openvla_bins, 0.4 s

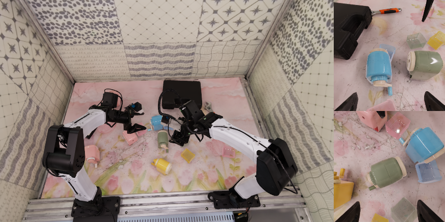R 32 108 846, -54 31 78, 32 -78 53, 72. L -121 49 901, 83 18 54, 18 82 -55, 83. Camera 906, 0 -55 -84

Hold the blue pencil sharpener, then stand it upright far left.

135 110 143 133 110 128 196 133 121 136 125 121 119 236
